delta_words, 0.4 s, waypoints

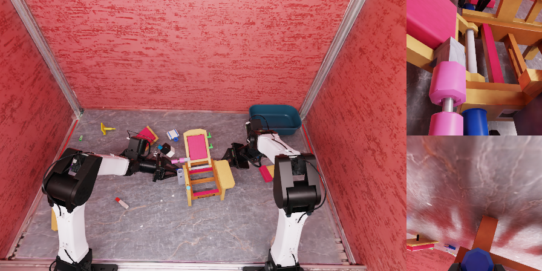R 109 807 514, -62 78 11, 17 26 -95, 22. L -88 818 479, 93 37 2, 13 -27 -96, 18. Camera 872, 2 78 63, 100 -2 0

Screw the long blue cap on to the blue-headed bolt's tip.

R down 4 near 12 tipnear 13 cw 2 close 6 L right 1 near 2 tipaway 2 cw 1 close 7
